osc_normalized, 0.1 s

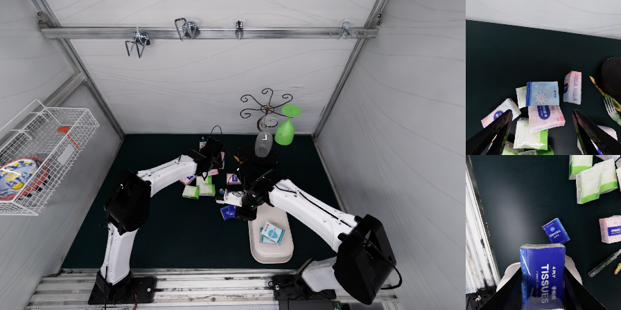R 226 -92 132, 7 33 -94, 98 -19 0, 44. L 486 52 103, 67 10 -74, 15 -99 0, 88. Camera -55 -60 793, 64 -1 -77, -2 -100 0

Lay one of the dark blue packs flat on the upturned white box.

[0.027, -0.087, -0.005, 0.015, 0.001, 0.007, 0.16, 0.000, 0.000, 0.000, 0.000, 0.000, 0.000, -1.00]
